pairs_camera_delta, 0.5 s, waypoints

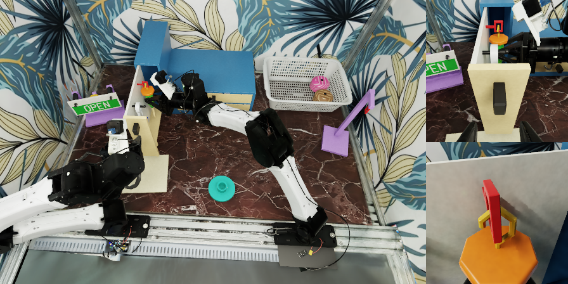R -224 -158 874, -96 -13 23, 24 -81 53, 26. L -234 -7 705, 2 -63 78, 100 3 0, 37. Camera 848, 2 -52 -86

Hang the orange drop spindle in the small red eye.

R: position x=+0 y=+4 z=+2 rotation rx=-0.8 ry=+0.5 rz=-0.9 grip=-26 | L: grip=+1
